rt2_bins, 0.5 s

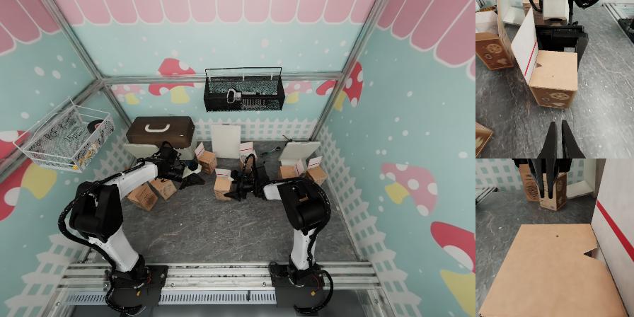R 347 -28 72, 8 94 -34, 99 -11 -5, 69. L 349 91 130, -1 -86 -51, -100 0 2, 3. Camera -55 -76 795, 63 0 -77, 0 -100 0

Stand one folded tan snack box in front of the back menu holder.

0 158 125 128 130 129 51 93 128 128 128 128 128 128 247
